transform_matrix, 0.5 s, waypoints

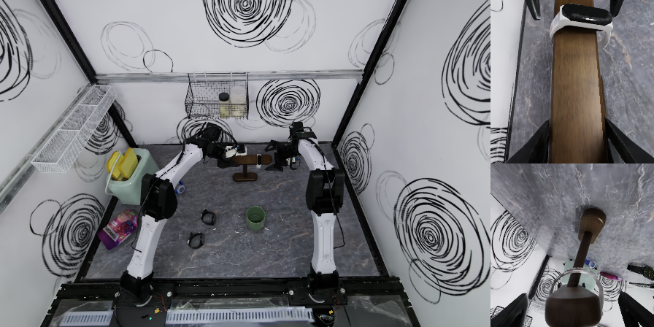R 509 -160 147, 21 71 -67, -95 -1 -31, 91. L 511 -19 144, 25 -66 -71, -95 0 -33, 51. Camera -137 -53 882, 65 -1 -76, -2 -100 0
right matrix: 0.228 -0.950 0.215 0.509 -0.702 -0.007 0.712 -0.160 -0.675 -0.313 -0.668 0.147; gripper: 0.091
left matrix: -0.212 -0.945 0.247 0.511 -0.753 -0.003 -0.658 -0.019 0.623 -0.326 -0.711 0.144; gripper: 0.051

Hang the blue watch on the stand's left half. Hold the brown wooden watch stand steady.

right matrix: 0.221 -0.949 0.224 0.510 -0.707 0.002 0.708 -0.161 -0.672 -0.315 -0.670 0.147; gripper: 0.092
left matrix: -0.217 -0.944 0.247 0.511 -0.752 0.001 -0.659 -0.018 0.622 -0.329 -0.711 0.144; gripper: 0.087
